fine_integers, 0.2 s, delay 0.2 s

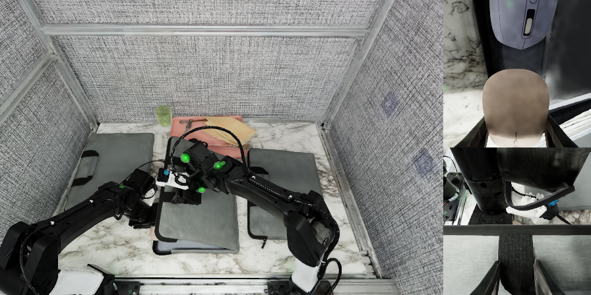R 248 91 188, -2 71 -71, 100 2 -1, 35. L 207 167 60, 1 -31 -95, 1 -95 31, 56. Camera -116 -54 887, 63 0 -78, 0 -100 0
24787,9080,18821,-17348,-17735,-7144,3492,20680,16663,5997,28217,159,86,5633

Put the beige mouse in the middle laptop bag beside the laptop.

24787,9083,18814,-17339,-17740,-7151,2054,20328,15784,5181,28013,371,-106,4346
